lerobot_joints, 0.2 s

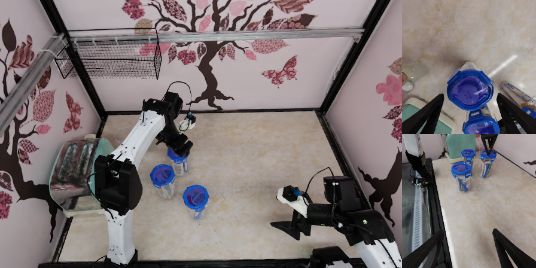R joints 6 35 37 -58 -46 -46, 139 -168 188, 32 75 -58, 92 -39 -1, 83. L joints -19 117 113 -76 5 23, 401 152 167, 14 -14 -98, -67 -74 1, 91. Camera -125 51 882, 64 1 -77, -1 -100 -2
{"right_j1.pos": 6.2, "right_j2.pos": 34.6, "right_j3.pos": 37.1, "right_j4.pos": -58.3, "right_j5.pos": -45.8, "right_j6.pos": -45.9, "right_grip.pos": 91, "left_j1.pos": -18.5, "left_j2.pos": 117.0, "left_j3.pos": 112.8, "left_j4.pos": -76.0, "left_j5.pos": 5.1, "left_j6.pos": 22.7, "left_grip.pos": 99}

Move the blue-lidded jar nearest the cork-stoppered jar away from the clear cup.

{"right_j1.pos": 6.2, "right_j2.pos": 34.6, "right_j3.pos": 37.1, "right_j4.pos": -58.3, "right_j5.pos": -45.8, "right_j6.pos": -45.9, "right_grip.pos": 90, "left_j1.pos": -18.6, "left_j2.pos": 117.0, "left_j3.pos": 112.5, "left_j4.pos": -75.8, "left_j5.pos": 5.0, "left_j6.pos": 22.6, "left_grip.pos": 100}
